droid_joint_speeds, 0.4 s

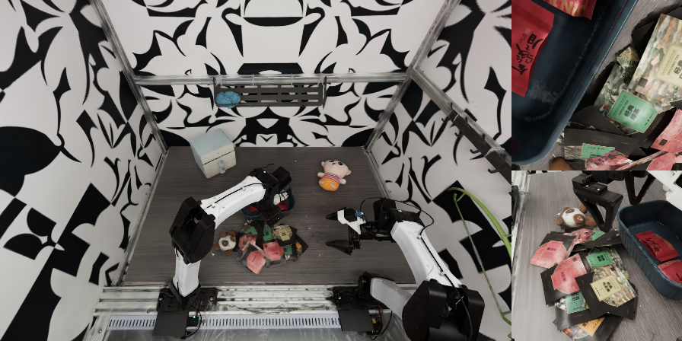R joints -12 61 41 -69 -67 -90, 176 -183 185, 19 90 -40, 98 -21 0, 88. L joints -47 110 95 -70 -2 6, 268 32 126, 9 -2 -100, -79 -61 -5, 86. Camera -124 71 883, 63 -1 -78, -1 -100 0

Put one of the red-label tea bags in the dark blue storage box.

[0.00, 0.00, 0.00, 0.00, 0.00, 0.00, 0.00, -0.09, -0.53, -0.53, -0.08, 0.19, 1.39, 0.00]
